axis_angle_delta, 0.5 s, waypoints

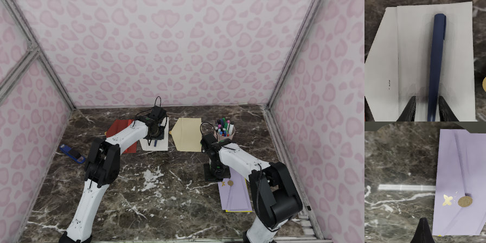R 264 -199 62, -2 -2 -100, 2 -100 2, 0. L 531 76 25, 45 4 -89, -2 -100 -5, 31. Camera -106 -57 917, 63 -1 -78, -2 -100 0

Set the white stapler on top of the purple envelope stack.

right position: 0.0 0.0 0.0
left position: 1.2 -0.6 3.2; rotation: -0.43 -0.90 0.00 4.7; gripper: 3.2
